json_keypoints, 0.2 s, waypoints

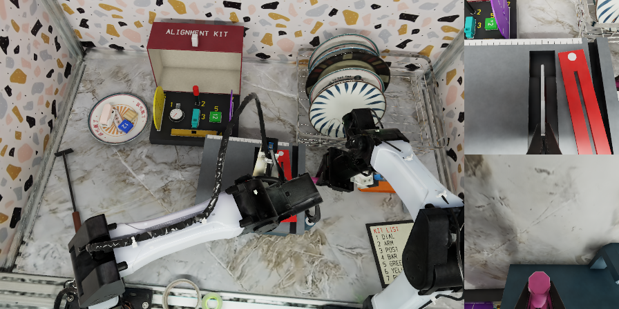R 330 -194 69, 1 33 -94, -100 3 1, 15. L 271 -32 177, 63 -2 -77, -3 -100 -1, 3. Camera -7 22 887, 43 2 -90, 8 -100 1
{"right": {"points": [329.4, -234.1, 182.0, 347.7, -194.6, 68.7, 312.6, -193.4, 68.9]}, "left": {"points": [194.7, -29.9, 270.0, 270.3, -43.4, 177.1, 271.1, -20.4, 177.3]}}

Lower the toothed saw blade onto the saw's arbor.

{"right": {"points": [330.7, -230.3, 181.4, 341.1, -186.7, 69.6, 321.1, -186.2, 69.7]}, "left": {"points": [193.9, -33.6, 256.4, 270.4, -45.0, 164.1, 271.0, -25.1, 164.3]}}
